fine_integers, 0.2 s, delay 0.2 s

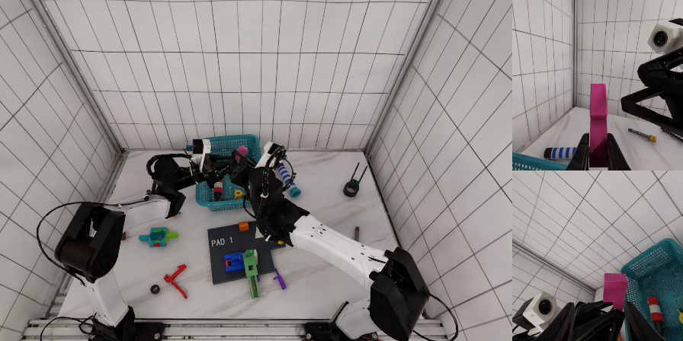R 378 -21 349, 94 34 -6, 18 -63 -75, 48. L 408 9 302, 29 -94 17, -96 -28 7, 15. Camera -123 -60 886, 65 0 -76, 0 -100 0
37792,-2131,34881,-17935,4718,-14383,4795,40811,896,30185,13000,-8906,14675,1455

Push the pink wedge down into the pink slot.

36834,-1914,36484,-20438,1109,-14558,4890,40713,918,30476,12897,-8943,14772,219
